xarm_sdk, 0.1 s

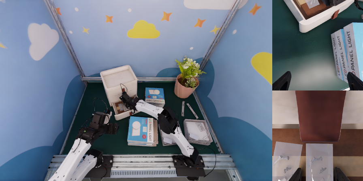R 415 125 65, 53 22 -82, 41 -91 2, 51. L 188 215 149, 49 -33 -81, -20 -94 26, 92. Camera -127 59 897, 65 -1 -76, 0 -100 1
right.set_servo_cartesian([415.2, 124.8, 64.6, 178.9, -35.1, 24.8])
right.set_gripper_position(467)
left.set_servo_cartesian([188.2, 214.9, 148.6, 162.0, -32.0, -2.1])
left.set_gripper_position(840)

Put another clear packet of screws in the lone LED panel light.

right.set_servo_cartesian([416.0, 123.4, 63.1, 179.1, -34.8, 24.5])
right.set_gripper_position(471)
left.set_servo_cartesian([188.3, 214.8, 148.6, 162.0, -32.0, -2.1])
left.set_gripper_position(850)
